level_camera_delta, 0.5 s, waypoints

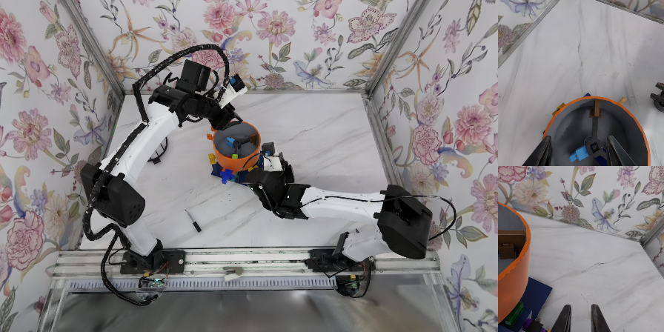R 95 714 445, 15 26 95, 95 -31 -6, 17. L -41 618 534, 65 68 35, 47 1 -88, 46. Camera 903, 0 87 50, 100 0 0

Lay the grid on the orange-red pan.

R500500500500500500501 L359560556458428513501
